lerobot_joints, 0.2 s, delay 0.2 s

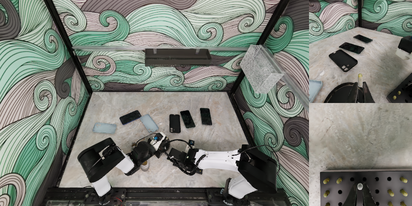R joints 62 91 42 -37 25 80, 178 -118 29, 42 -13 -90, -31 -95 0, 10. L joints -49 98 19 67 0 0, 257 2 117, 64 -74 -21, -76 -65 -1, 10. Camera -135 62 908, 64 0 -77, 0 -100 0
{"right_j1.pos": 62.3, "right_j2.pos": 90.8, "right_j3.pos": 41.8, "right_j4.pos": -36.7, "right_j5.pos": 24.8, "right_j6.pos": 79.7, "right_grip.pos": 10, "left_j1.pos": -49.0, "left_j2.pos": 98.1, "left_j3.pos": 18.5, "left_j4.pos": 66.9, "left_j5.pos": -0.1, "left_j6.pos": 0.3, "left_grip.pos": 10}

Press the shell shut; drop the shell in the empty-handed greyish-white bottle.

{"right_j1.pos": 62.0, "right_j2.pos": 81.3, "right_j3.pos": 41.4, "right_j4.pos": -36.9, "right_j5.pos": 23.3, "right_j6.pos": 71.6, "right_grip.pos": 7, "left_j1.pos": -49.0, "left_j2.pos": 98.1, "left_j3.pos": 18.5, "left_j4.pos": 66.9, "left_j5.pos": -0.1, "left_j6.pos": 0.3, "left_grip.pos": 7}
